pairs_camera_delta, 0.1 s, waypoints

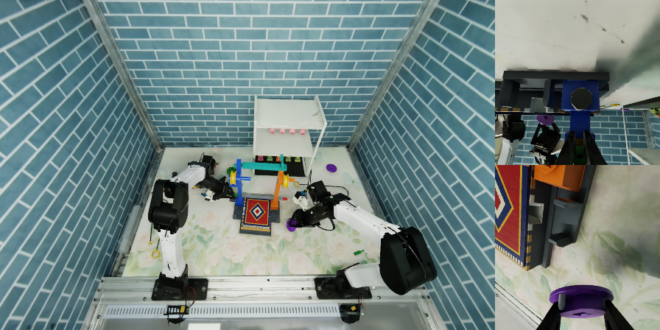R 198 249 859, -51 52 69, 85 16 50, 41. L -65 144 941, 72 50 48, 8 -74 66, 10. Camera 892, 0 -63 -78

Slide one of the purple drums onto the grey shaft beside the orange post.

R: position x=+0 y=-19 z=+14 rotation rx=+19.8 ry=-11.7 rz=-7.7 grip=-41 | L: position x=+0 y=-1 z=+0 rotation rx=-0.4 ry=-0.6 rz=+0.2 grip=-10
